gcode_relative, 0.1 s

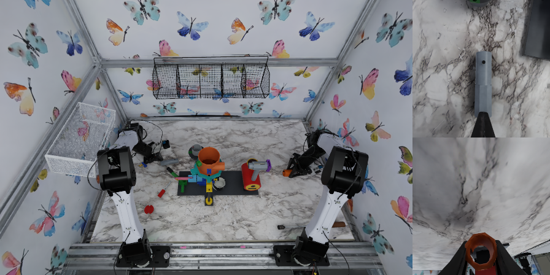R 344 -352 41, -13 41 -90, -99 0 14, 34. L 422 293 50, 10 -49 -87, -98 -19 0, 0. Camera -114 60 881, 63 0 -77, -1 -100 0

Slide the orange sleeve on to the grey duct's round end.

T1 G91 G1 X0.0 Y0.0 Z0.0 A0.0 B0.1 C0.0 S22.7
